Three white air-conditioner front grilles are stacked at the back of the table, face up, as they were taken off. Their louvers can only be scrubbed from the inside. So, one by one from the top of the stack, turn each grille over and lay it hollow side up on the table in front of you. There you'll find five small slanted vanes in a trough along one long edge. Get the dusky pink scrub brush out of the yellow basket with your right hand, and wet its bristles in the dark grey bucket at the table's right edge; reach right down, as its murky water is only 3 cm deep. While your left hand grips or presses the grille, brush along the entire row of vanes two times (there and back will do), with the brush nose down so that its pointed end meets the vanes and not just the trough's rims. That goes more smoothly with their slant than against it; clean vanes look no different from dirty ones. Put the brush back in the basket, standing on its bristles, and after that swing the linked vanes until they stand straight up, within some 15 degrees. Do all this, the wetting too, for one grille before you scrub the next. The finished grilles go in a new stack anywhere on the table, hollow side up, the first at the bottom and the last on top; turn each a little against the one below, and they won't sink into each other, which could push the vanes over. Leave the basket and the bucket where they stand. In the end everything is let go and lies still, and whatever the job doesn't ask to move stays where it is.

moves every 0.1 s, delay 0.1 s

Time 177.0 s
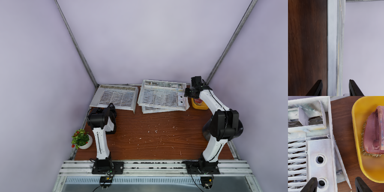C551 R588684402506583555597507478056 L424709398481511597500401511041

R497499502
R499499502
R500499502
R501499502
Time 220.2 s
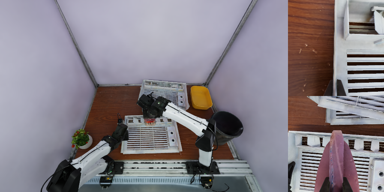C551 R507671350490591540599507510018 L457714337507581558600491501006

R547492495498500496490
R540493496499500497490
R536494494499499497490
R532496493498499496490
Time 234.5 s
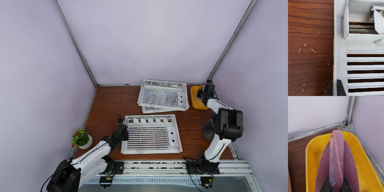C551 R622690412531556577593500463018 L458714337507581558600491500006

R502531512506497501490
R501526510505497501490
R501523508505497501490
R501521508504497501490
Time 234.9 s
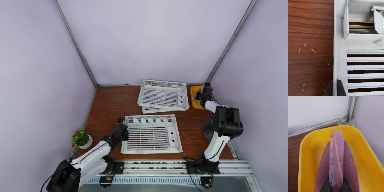C551 R622697413531555577593500463018 L458714337507581558600491500006

R501521507504497501490
R500522506503497501490
R500523505503497501490
R500522505503497501490
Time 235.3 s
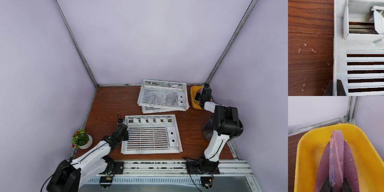C551 R622699413531554578593500463018 L458714337507581558600491500006

R500521505503497501490
R500521504502497501490
R500518504502497501490
R500515504502497501490
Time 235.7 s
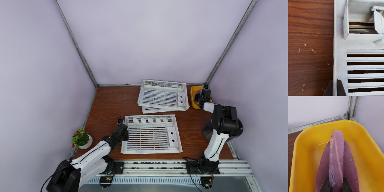C551 R622702413531554578593500463018 L458714337507581558600491500006

R499514503502497501490
R499514503502497501490
R499514503502497501490
R499514503502497501490
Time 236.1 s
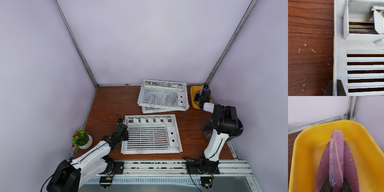C551 R622703414531553579593501463018 L458714337507581558600491500006

R500512503501497501490
R500506502
R500500502
hold
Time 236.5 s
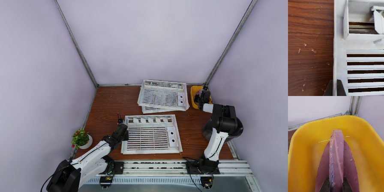C551 R622706414529553580594502465018 L458714337507581558600491500006

hold
hold
hold
hold
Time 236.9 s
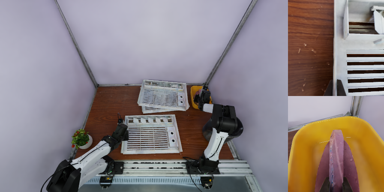C551 R622706414529552580594502465018 L458714337507581558600491500006

R501500500500500500525
R501500500500500500525
R501500500500500500521
R500503498
R500504498
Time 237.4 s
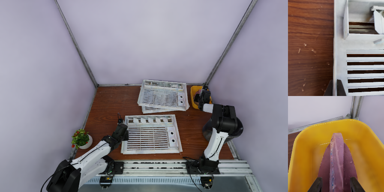C551 R622705415529551581594502465041 L458714337507581558600491500006

R500504498
R500490497
R499476497
R498453494
R497426494
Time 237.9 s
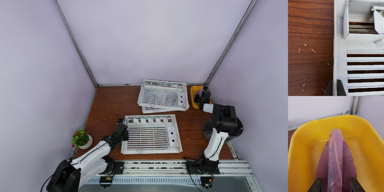C551 R622706413528554579594502465041 L458714337507581558600491500006

R498429497504500499500
R485436488501499500500
R471455475494497501500
R461474468488496502500
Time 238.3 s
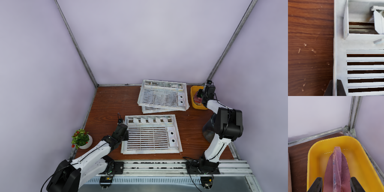C551 R620686411528553580594502466041 L458714337507581558600491500006

R455479468489495502500
R456486468489496502500
R471493473491499501500
R473496471490500501500
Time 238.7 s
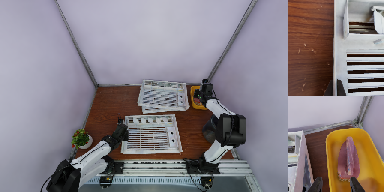C551 R606680404521560577596501474041 L458714337507581558600491500006

R471497469490500501500
R464495465489499501500
R472494471492499501500
R473494470491500501500
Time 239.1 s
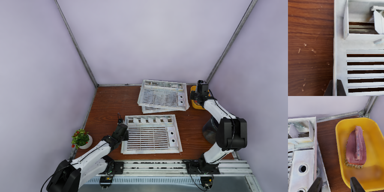C551 R596680398517566573597499478041 L458714337507581558600491500006

R473496469490500501500
R466495465489499501500
R472490472493500501500
R474488474494500501500
